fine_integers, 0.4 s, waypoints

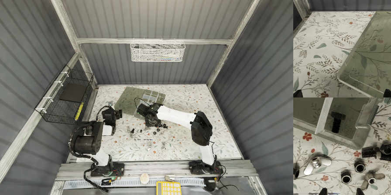R 267 15 94, 22 -6 -97, 1 -100 7, 33. L 399 327 81, 89 19 -42, 16 -98 -9, 94. Camera -129 71 877, 63 -1 -77, -2 -100 0
26736,1496,9380,30569,286,3470,3286,39877,32660,8067,-25096,-1357,-15962,9400

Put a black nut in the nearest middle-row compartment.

22238,489,8881,30327,2007,1920,3380,39879,32669,8079,-25083,-1367,-15977,9400
